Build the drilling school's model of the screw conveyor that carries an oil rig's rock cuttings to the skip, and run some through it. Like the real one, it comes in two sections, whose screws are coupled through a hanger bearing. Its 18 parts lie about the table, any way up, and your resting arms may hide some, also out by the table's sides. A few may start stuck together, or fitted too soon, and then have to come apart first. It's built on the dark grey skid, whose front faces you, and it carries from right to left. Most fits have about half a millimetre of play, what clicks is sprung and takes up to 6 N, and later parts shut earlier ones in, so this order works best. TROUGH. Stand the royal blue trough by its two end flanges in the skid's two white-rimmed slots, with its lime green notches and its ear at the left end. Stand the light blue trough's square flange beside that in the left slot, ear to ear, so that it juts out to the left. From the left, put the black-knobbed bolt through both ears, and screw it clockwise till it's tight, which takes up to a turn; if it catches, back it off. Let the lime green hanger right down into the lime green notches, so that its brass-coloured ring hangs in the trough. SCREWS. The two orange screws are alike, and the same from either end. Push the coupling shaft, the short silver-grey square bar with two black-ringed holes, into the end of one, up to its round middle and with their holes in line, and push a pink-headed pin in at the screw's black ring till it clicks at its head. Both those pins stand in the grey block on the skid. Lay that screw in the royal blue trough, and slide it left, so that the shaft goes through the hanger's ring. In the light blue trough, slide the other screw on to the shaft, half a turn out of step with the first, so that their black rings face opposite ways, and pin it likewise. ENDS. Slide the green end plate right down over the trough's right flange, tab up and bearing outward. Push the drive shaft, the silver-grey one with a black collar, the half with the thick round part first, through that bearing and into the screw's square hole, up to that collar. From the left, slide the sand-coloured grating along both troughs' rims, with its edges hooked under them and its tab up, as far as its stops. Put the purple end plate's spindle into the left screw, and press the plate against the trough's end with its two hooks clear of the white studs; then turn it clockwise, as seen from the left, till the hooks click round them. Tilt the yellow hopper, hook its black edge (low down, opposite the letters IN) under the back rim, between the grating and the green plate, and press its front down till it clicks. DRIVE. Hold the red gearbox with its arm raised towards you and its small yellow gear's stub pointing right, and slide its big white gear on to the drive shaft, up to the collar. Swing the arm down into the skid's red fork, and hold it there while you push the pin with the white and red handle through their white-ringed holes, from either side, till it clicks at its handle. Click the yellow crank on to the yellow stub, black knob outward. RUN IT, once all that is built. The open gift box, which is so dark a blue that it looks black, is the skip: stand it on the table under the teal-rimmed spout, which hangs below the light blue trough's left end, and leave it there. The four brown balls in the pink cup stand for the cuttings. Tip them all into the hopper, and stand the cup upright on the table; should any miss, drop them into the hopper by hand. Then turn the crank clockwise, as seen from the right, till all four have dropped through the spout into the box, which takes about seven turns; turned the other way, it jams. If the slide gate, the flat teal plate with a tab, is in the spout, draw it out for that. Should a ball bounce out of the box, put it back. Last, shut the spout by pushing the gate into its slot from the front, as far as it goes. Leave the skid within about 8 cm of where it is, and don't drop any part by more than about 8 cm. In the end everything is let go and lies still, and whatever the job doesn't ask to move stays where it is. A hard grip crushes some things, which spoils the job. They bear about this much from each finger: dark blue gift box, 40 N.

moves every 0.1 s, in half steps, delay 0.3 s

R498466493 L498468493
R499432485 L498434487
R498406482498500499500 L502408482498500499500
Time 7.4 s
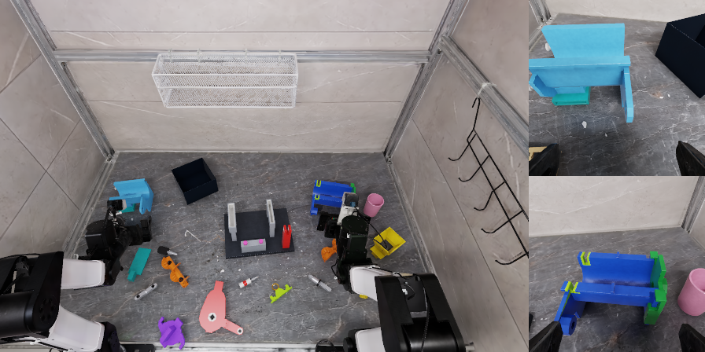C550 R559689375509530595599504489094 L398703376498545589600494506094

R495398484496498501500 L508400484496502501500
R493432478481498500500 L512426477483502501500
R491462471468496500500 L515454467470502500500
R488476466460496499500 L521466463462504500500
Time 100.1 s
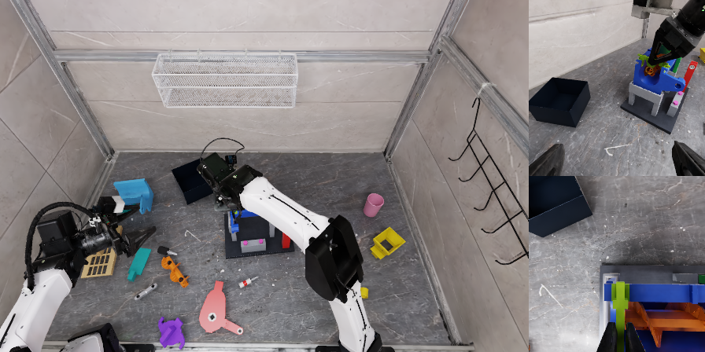C550 R478678375491586551599504510009 L424666353573525564566499425088

R504518495495500496492
R502518494494500498492
R504518495494500498492
R504518495495500496492
R502518494495500496492
R502518494495500496492
R502518494495500496492
R504516495495500496492
R502516494494500498492
R502516494494500498492
R502516494494500498492
R502516494494500498492
R502516494
R501516496
R502516494
R502518494492498497492
R501520492488498498492
R501520492488498498492
R501520492490498499492
R501520492491498497492
R501520492491498497492
R501520492491498497492
R501520492491498497492
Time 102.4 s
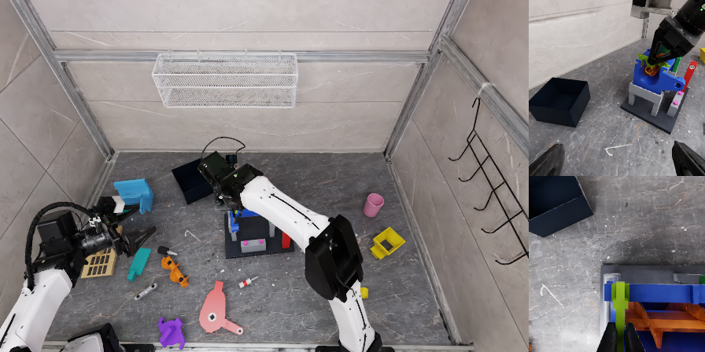C550 R478678375491586550599505510009 L424666353573525564566499425088

R501520492491498497492
R501520492491498497492
R501520492491498495492
R501520492493498496492
R501520492493498496492
R501520492493498496492
R501520492493498496492
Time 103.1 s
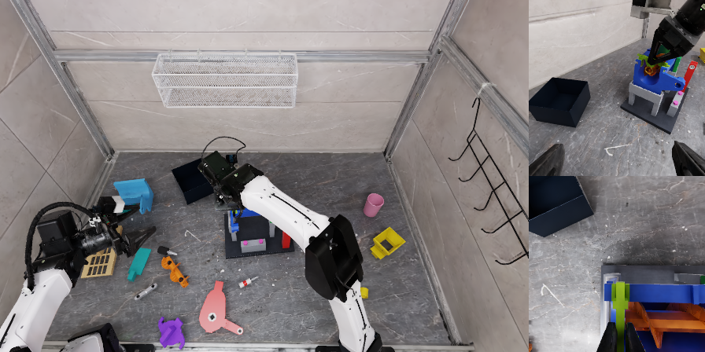C550 R478678375490586549599505510009 L424666353573525564566499425088

R503514492491498495492
R504510495487498494492
R503504499487498494492
R504500501489498494492
R504490499491498495492
R504480499495500496492
R501470503
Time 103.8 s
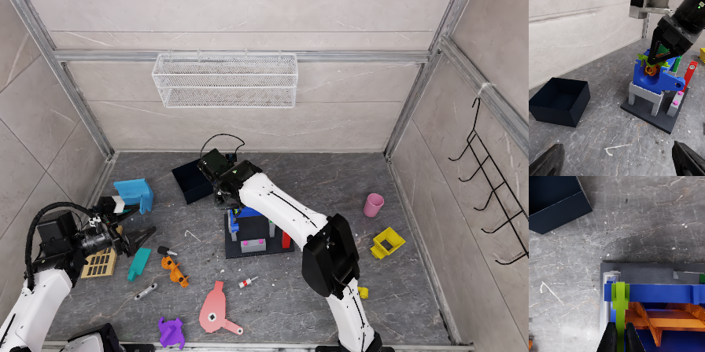C550 R478677375491588546599504510009 L424666353573525564566499425088

R501462504503500499492
R500464506
R500464506508500503492
R500464506509500503492
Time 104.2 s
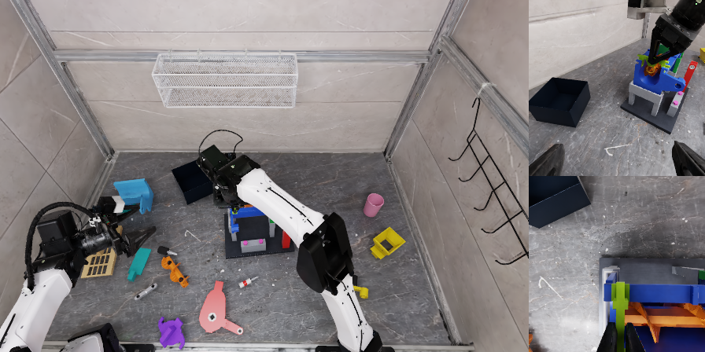C550 R478677375493591542599503511009 L424666353573525564566499425088

R499462510511500506492
R499462504509500505492
R497464497509500503492
R499464491509498503492
R498464489509498503492
R501464492509500503492
R502462494509500503492
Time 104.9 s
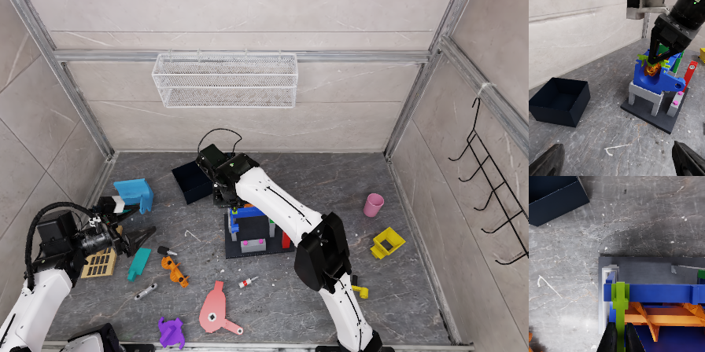C550 R478677375494591541599502511009 L424666353573525564566499425088

R502464494508500503492
R502462494508500503492
R502462494508500503492
R502462494508500503492
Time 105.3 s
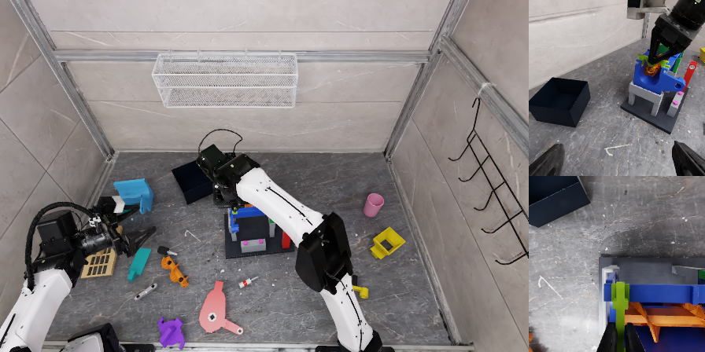C550 R478677375493591542599503511009 L424666353573525564566499425088

R502464494508500503492
R499464496508500503492
R499466497507500504492
R499466508511502506492
R500466513511502506492
R499472515511502506492
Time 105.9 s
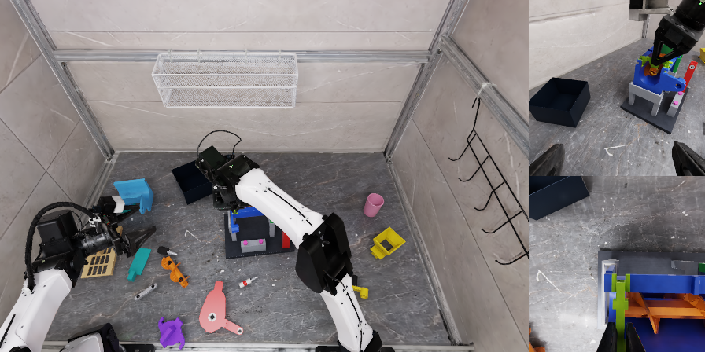C550 R478677373494592539599501512009 L424666353573525564566499425088

R497484516509502503492
R495494515506502502492
R494498513
R494500511
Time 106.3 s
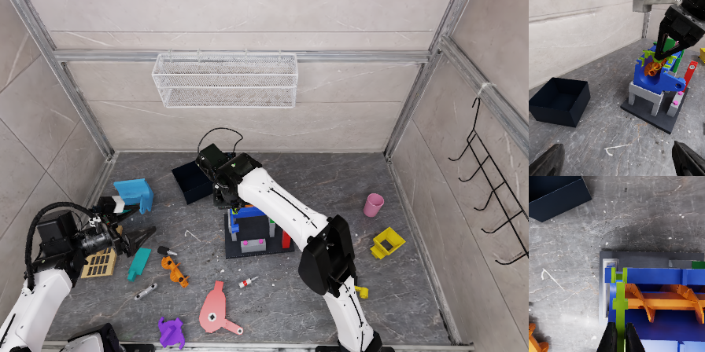C550 R479674372493591541599502512009 L424666353573525564566499425088

R494508506
R497510503
R497510501
R499510502
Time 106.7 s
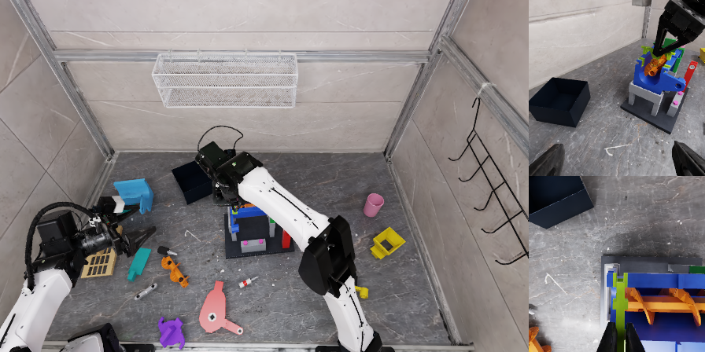C550 R478672373492589544599503511009 L424666353573525564566499425088

R498512499
R498510499
R498510499
R499510502
R500508500
R500504500
hold
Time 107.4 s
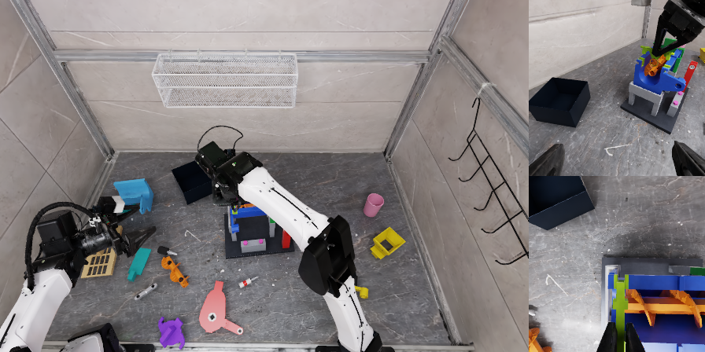C550 R478672374492589544599503511009 L424666353573525564566499425088

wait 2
R501506498502500501492
R503512499504502501492
R503512499
R503500499
R502486501507500504492
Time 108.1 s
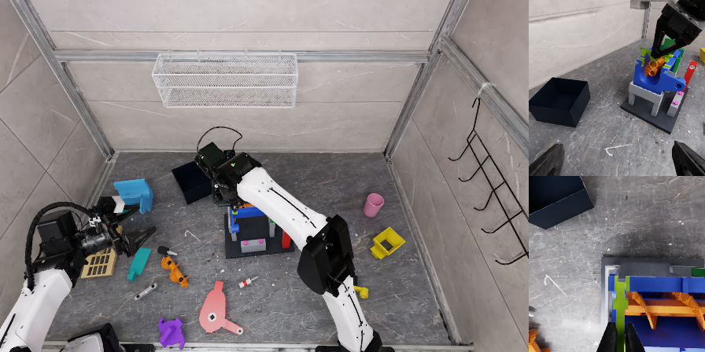C550 R478674374493590544599503511009 L424666353573525564566499425088

R502486501507500504492
R501490498505500504492
R501484498507500504492
R500486500506500506492
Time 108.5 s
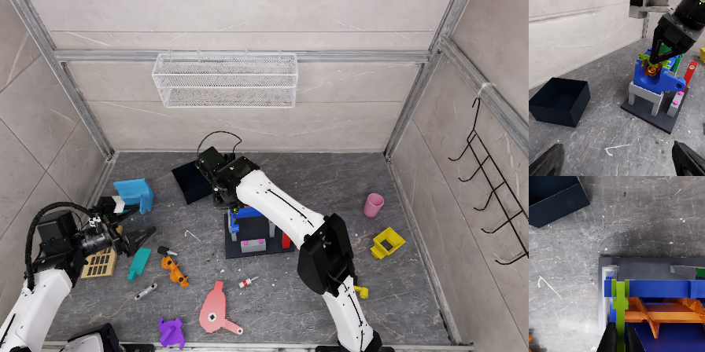C550 R478677374494590544599502510009 L424666353573525564566499425088

R497488501506500506492
R501494504506500506492
R502500505507500504492
R502500505507500504492
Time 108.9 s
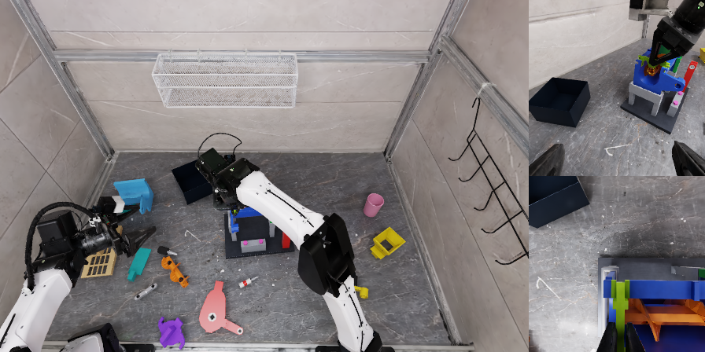C550 R478678374494590544599502510009 L424666353573525564566499425088

R501494503506500506492
R502500501503500503492
R503504499
R503504499
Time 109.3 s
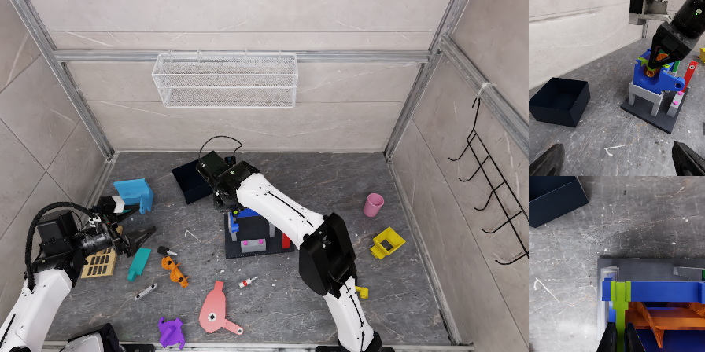C550 R478680374494589544599502510009 L424666353573525564566499425088

R503504499
R502504501
R502504501
R502504501
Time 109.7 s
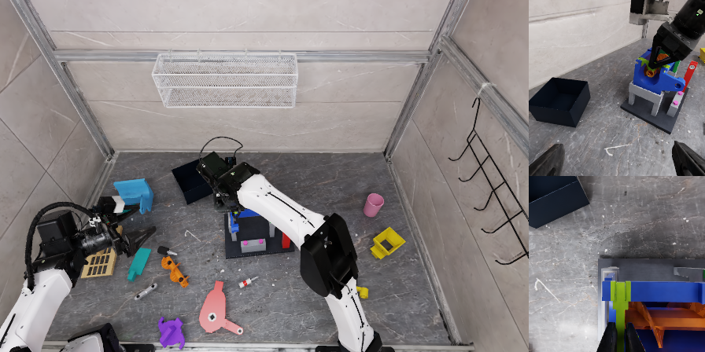C550 R478680374493589545599503510009 L424666353573525564566499425088

R502504501
R502504501
R502504501
R502504501
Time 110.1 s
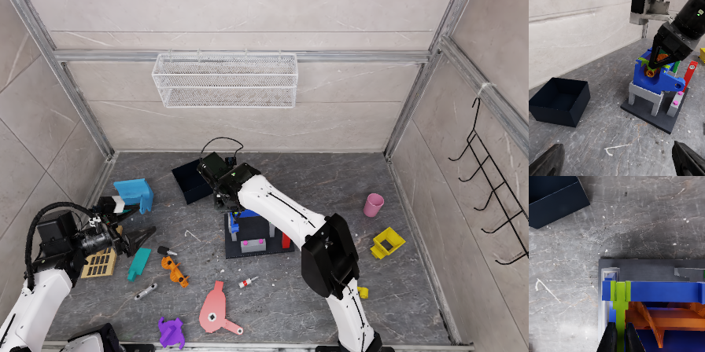C550 R478680374492589546599503510009 L424666353573525564566499425088

R503504499
R503504499
R502504501
R503504499
R503504499
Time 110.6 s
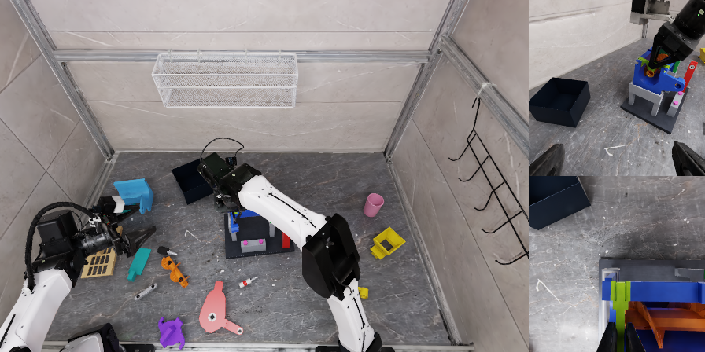C550 R478680374492588546599504510009 L424666353573525564566499425088

R502502501
R500500500
R500500500500500500514
R500500500500500500512
R500500500500500500510
R498496499
R498494499
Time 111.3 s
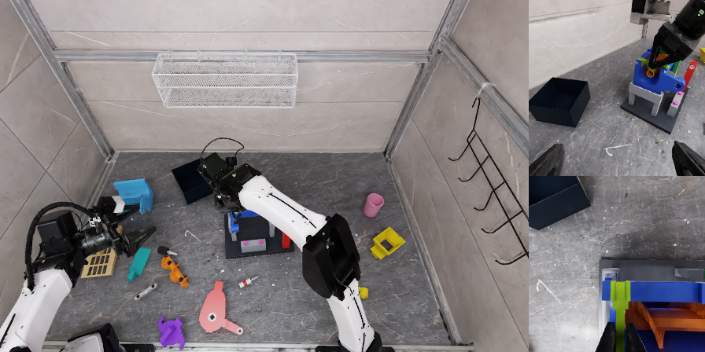C550 R478680374492588546599504510015 L424666353573525564566499425088

R498494499
R498494499
R498494499
R496472486
R497452472
R500436464
R505428460
R532442450498492499516
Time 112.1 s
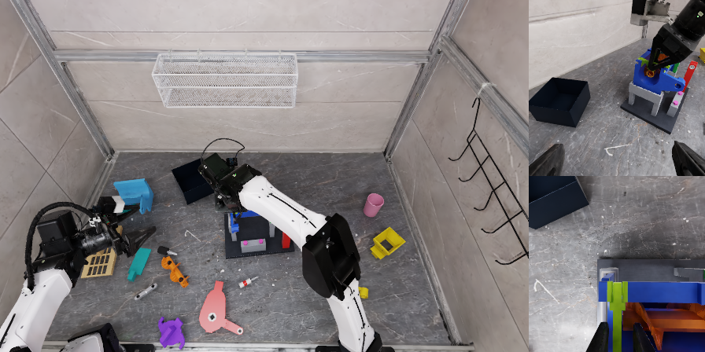C550 R479681374492589546599503510021 L424666353573525564566499425088

R560456442499484497516
R581470435497476497509
R558474454498480499500
R548488466499478502500
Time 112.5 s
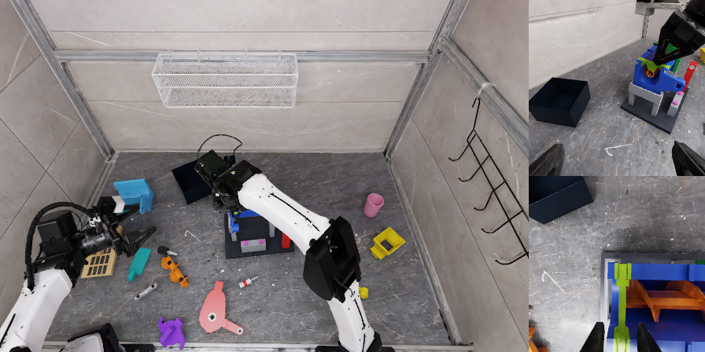C550 R480675369492589544599502512031 L424666353573525564566499425088

R545506467499476504500
R561524451496472501500
R543504466499478504500
R536498470502476505500
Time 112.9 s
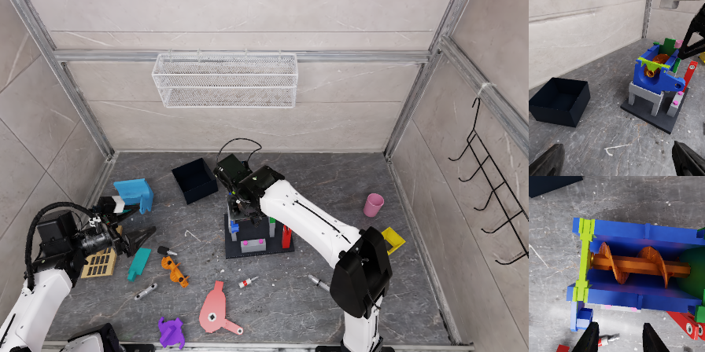C550 R490674362491591541598500521036 L424666353573525564566499425088

R534506467504472506500
R553524455499470502500
R541512467501476504500
R535508472502476505500
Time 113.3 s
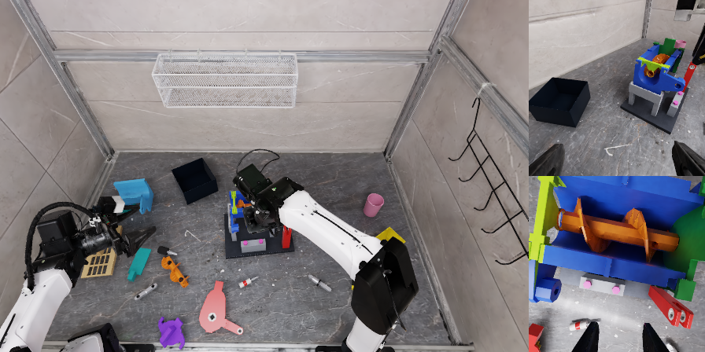C550 R500678356489592537595499531036 L424666353573525564566499425088

R536512468502474505500
R552526454499472504500
R537514466499476504500
R536514468499474504500
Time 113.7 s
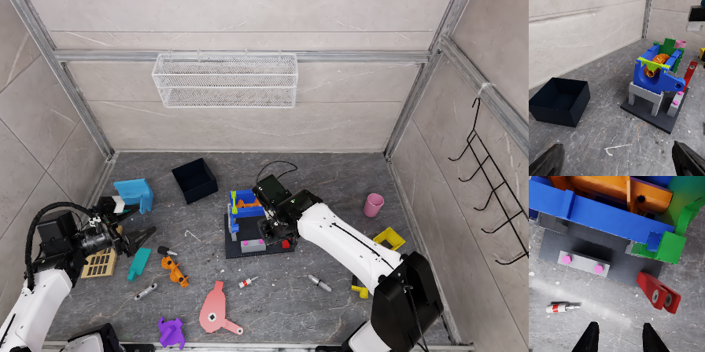C550 R509683350487593533592498540036 L424666353573525564566499425088

R538518464499472504500
R555530451497470501500
R537518460499476502500
R533518465499472504500
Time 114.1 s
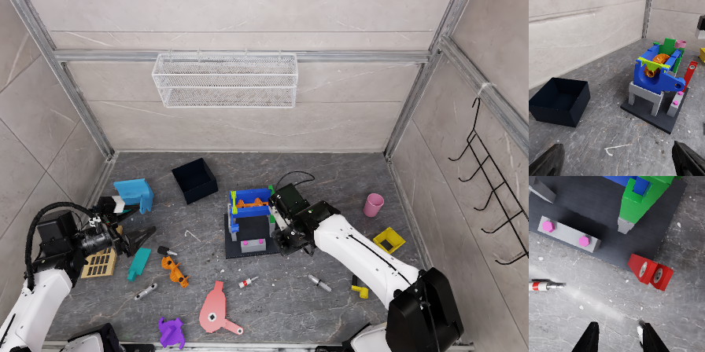C550 R517688345485594530588499548036 L424666353573525564566499425088

R536522462499470504500
R555534451496470501500
R537522460497474501500
R533522460499472504500
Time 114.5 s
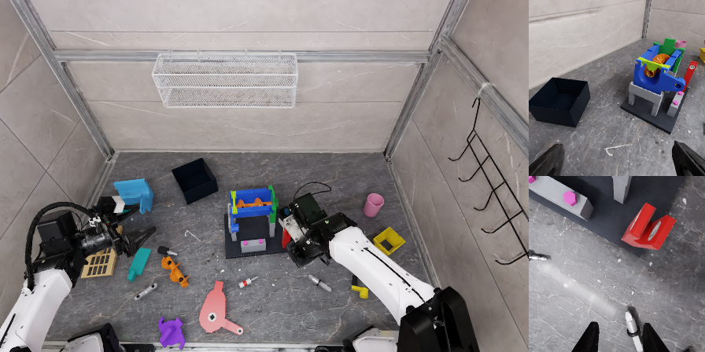C550 R526693339484595526582499557036 L424666353573525564566499425088

R538528456497470503500
R550536447495470502500
R534524457495472502500
R524520460495472502500
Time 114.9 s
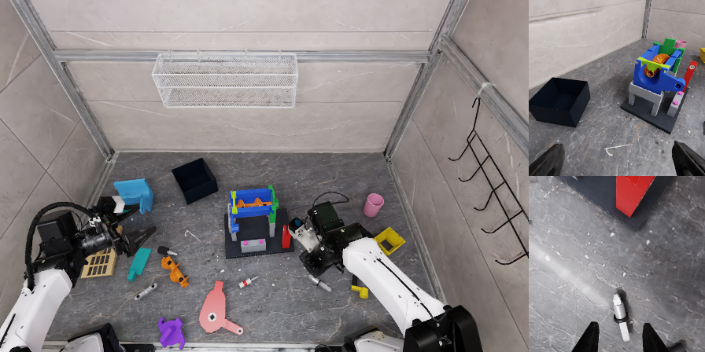C550 R533697335483596523577499563036 L424666353573525564566499425088

R519518462495474502500
R521520458495478502500
R515516461494480504500
R510512465496482505500
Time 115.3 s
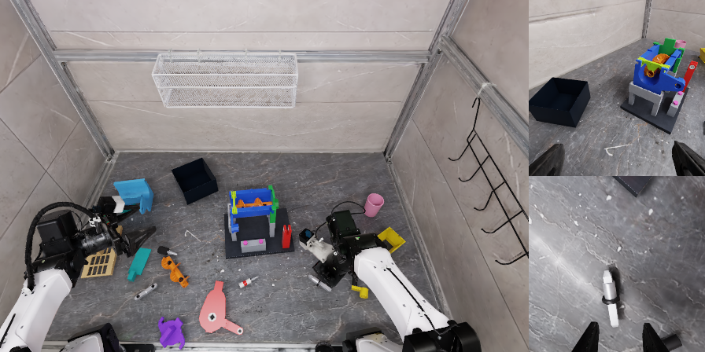C550 R542702330482597519571499571036 L424666353573525564566499425088

R507510468496484505500
R504510470496486505500
R501510471494486504500
R501510471494488506500
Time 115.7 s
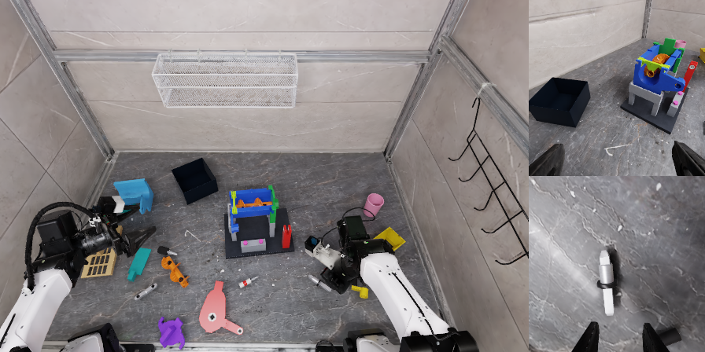C550 R547705327482597517566499575036 L424666353573525564566499425088

R501510471494488506500
R498508474494492506500
R491504476496492507500
R488502479496494507500
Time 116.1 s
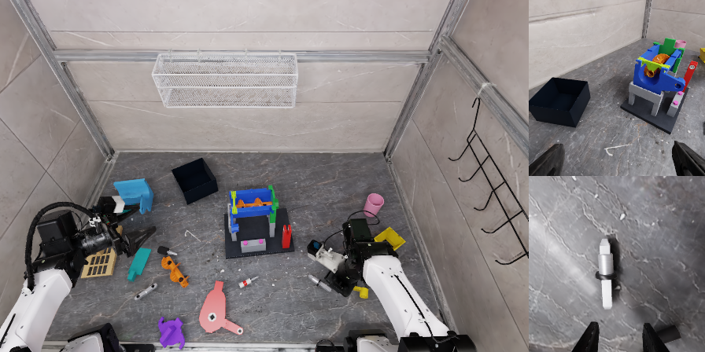C550 R549706325483597516563498578036 L424666353573525564566499425088

R488502479496496507500
R488502479496498507500
R488502479496498507500
R491500484496498507500
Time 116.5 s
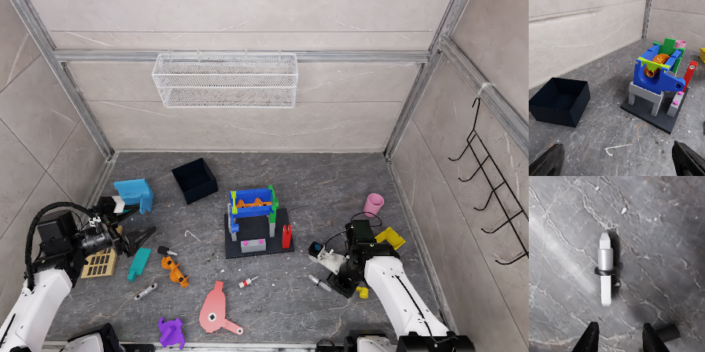C550 R550707325482597516561498579036 L424666353573525564566499425088

R493500489496498505500
R496500494
hold
hold
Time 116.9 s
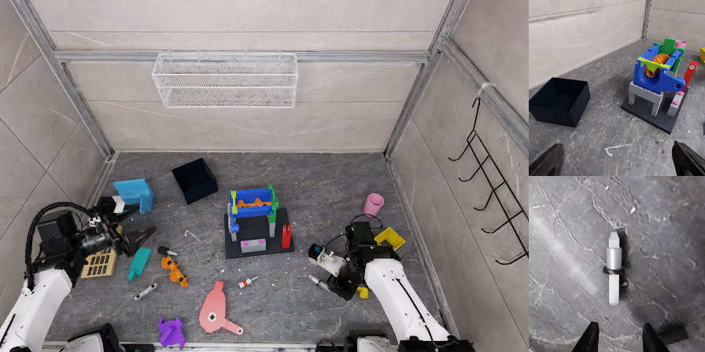C550 R549707323480597514560501580036 L424666353573525564566499425088

hold
hold
R497518503
R494532504
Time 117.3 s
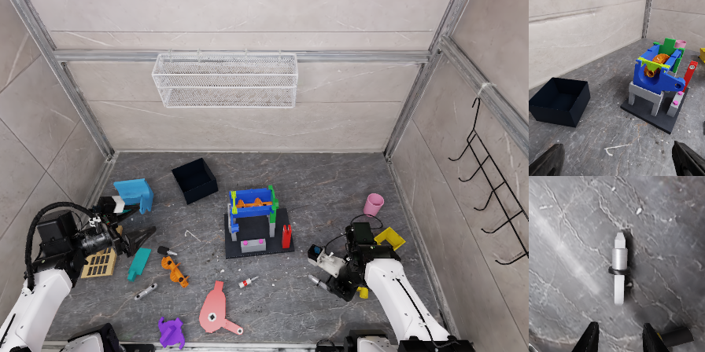C550 R548707322479597513560502580036 L424666353573525564566499425088

R492540506
R494528513
R494520519
R494518519
R493522514
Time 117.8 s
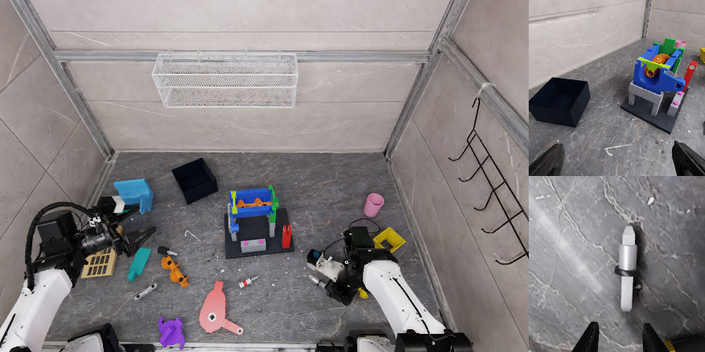C550 R548711321479597510560504580036 L424666353573525564566499425088

R494518513
R495516515
R495516515
R495518513
